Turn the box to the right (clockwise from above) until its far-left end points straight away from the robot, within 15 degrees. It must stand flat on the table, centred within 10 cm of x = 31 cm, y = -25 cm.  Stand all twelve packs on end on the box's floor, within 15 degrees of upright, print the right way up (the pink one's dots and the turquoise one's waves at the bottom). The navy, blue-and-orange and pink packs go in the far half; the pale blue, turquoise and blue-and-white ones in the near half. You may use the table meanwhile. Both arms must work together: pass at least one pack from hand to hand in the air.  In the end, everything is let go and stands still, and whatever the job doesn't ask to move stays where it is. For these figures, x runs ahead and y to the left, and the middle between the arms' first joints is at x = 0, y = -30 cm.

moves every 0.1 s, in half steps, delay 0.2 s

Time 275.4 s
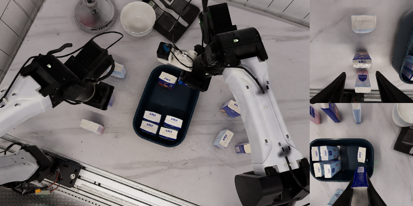C577 R524654305466594509535504594017 L462662294504599515595501468068

R503506506
R503506506
R501506504
R500504503
R501504501
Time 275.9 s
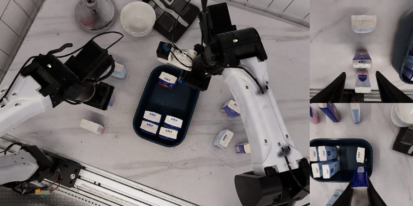C577 R524654306468594510535502594017 L462662294503599515595501468068

hold
hold
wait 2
R498502504
R495504510500500503500
R494522511
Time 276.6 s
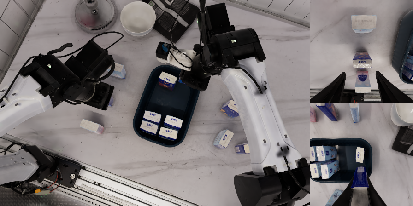C577 R525655306469594510535502594017 L462662294503599515595501468068

R492534512504500504500
R494550511505500506500
R494554508505500506500
R494524514511500506500
R491510519514500506500
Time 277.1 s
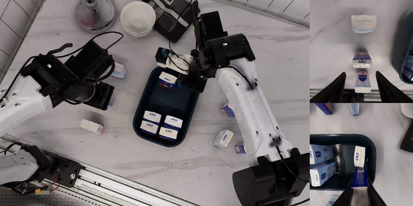C577 R525668305470595505535506593017 L462662294503599515595501468068

R491504519514500506500
R492506515511500506500
R494502511510500507500
R494498511508500506500
R493496510508500506500
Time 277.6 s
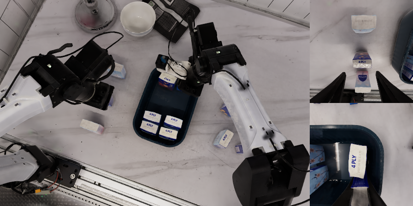C577 R525675306469595508535504593017 L462662294503599515595501468068

R493488510508500506500
R494492508507500505500
R495494507507500505500
R494498505505500506500
R494500505504498504500
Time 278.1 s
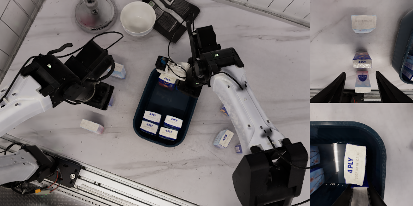C577 R524677307469595509536503593017 L462662294504599515595501468068

R497498506504498504500
R497498506
R497498506
R498498504
R498498504
